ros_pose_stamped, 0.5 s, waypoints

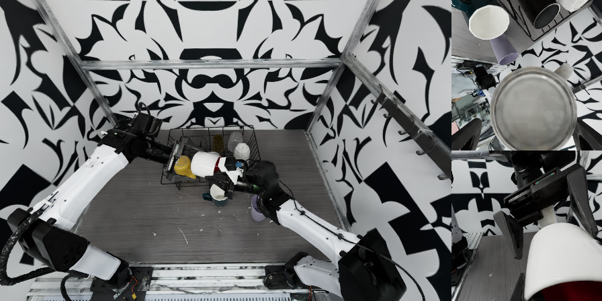R 254 -7 281, 22 98 -2, 98 -22 4, 7. L 294 40 298, -2 -87 -49, 82 -29 49, 95. Camera -52 -56 802, 62 -1 -78, -1 -100 1
right_pose: {position: {x: 0.2539, y: -0.0074, z: 0.2809}, orientation: {x: -0.549, y: -0.458, z: -0.554, w: 0.426}}
right_gripper: {position: 0.0074}
left_pose: {position: {x: 0.2939, y: 0.0399, z: 0.2977}, orientation: {x: 0.767, y: 0.397, z: -0.240, w: 0.444}}
left_gripper: {position: 0.0947}

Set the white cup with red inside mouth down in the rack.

right_pose: {position: {x: 0.2541, y: -0.0075, z: 0.2806}, orientation: {x: -0.551, y: -0.457, z: -0.552, w: 0.427}}
right_gripper: {position: 0.0000}
left_pose: {position: {x: 0.2995, y: 0.0250, z: 0.2927}, orientation: {x: 0.765, y: 0.394, z: -0.223, w: 0.457}}
left_gripper: {position: 0.0951}
